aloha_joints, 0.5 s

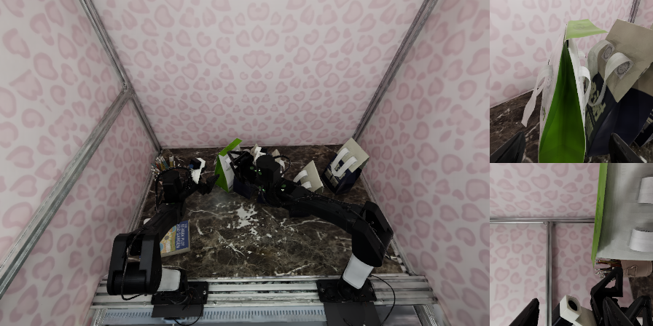R joints 48 101 79 17 5 87, 387 108 316, 72 69 -10, -5 -10 -99, 53. L joints 1 81 39 29 40 9, 404 202 213, 75 -63 -17, -65 -76 0, 72. Camera -110 57 893, 64 0 -77, -1 -100 -1
[0.019, 1.418, 0.679, 0.513, 0.705, 0.161, 0.80, 0.833, 1.765, 1.384, 0.290, 0.086, 1.519, 0.60]

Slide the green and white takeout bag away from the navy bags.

[0.034, 1.442, 0.680, 0.510, 0.730, 0.160, 0.80, 0.817, 1.773, 1.414, 0.275, 0.071, 1.505, 0.60]
